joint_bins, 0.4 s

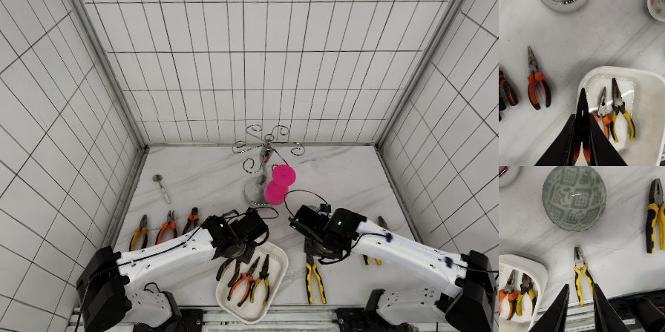R joints 52 75 61 -70 16 64, 177 -150 134, 28 -8 -96, -21 -98 2, 29. L joints -57 78 57 -54 -13 -30, 185 87 116, 33 -11 -94, -43 -90 -4, 17. Camera -132 57 884, 65 0 -76, -1 -100 -1

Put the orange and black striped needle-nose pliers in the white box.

91 107 116 130 120 82 81 91 151 146 121 118 99 0
